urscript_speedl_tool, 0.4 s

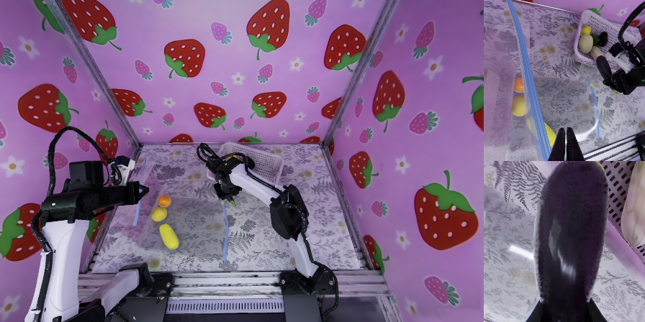R -66 776 436, -9 99 14, 91 2 42, 29. L -328 581 345, 35 72 60, 93 -34 -13, 3. Camera 900, 0 78 63, 100 0 0

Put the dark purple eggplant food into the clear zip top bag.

speedl(in_tool([-0.073, -0.086, 0.038, -0.06, -0.03, 0.19]), a=5) # right
rq_move(255) # right
speedl(in_tool([0.000, 0.000, 0.000, 0.00, 0.00, 0.00]), a=5) # left
rq_move(255) # left
